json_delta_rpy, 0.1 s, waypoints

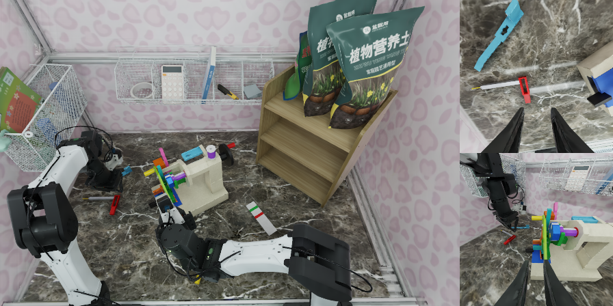R 240 129 201, 84 50 -21, 52 -86 1, 23. L 374 352 95, 7 -8 -99, -13 -99 7, 38. Camera -122 -55 879, 64 0 -77, -1 -100 -1

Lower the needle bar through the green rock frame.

{"right": {"position": {"x": -0.2, "y": 0.6, "z": -0.8}, "rotation": {"roll": 0.1, "pitch": 0.0, "yaw": 0.3}}, "left": {"position": {"x": -4.4, "y": 25.3, "z": -19.6}, "rotation": {"roll": 4.1, "pitch": 2.8, "yaw": 4.8}, "grip": 0.42}}
